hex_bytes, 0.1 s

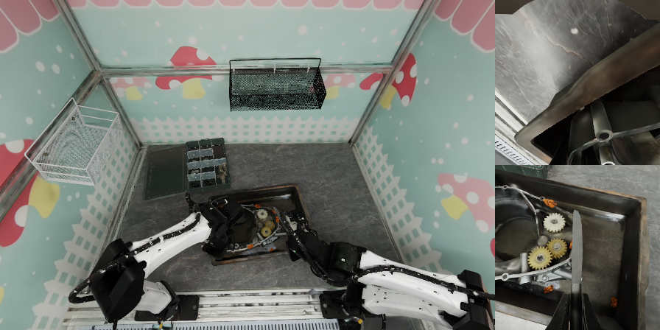R 160 739 282, -25 70 67, 92 -4 39, 11. L -79 802 251, 5 100 -3, 46 0 89, 8. Camera 886, 1 79 62, 100 -1 0

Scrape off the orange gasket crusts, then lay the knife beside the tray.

7E380481E7F9800809FFF800800800800800800FFF
